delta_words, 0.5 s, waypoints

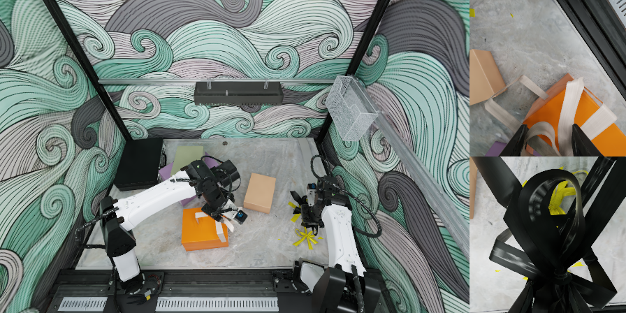R 294 760 326, 6 97 22, 100 -5 -5, 35. L -38 686 308, 26 96 -8, -60 9 -80, 44. Camera 882, 0 76 65, 100 0 0

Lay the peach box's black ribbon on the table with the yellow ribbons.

R right 12 down 71 near 8 tipaway 2 ccw 4 tipleft 3 close 6 L right 89 down 27 near 6 tipnear 5 ccw 3 tipright 3 close 7
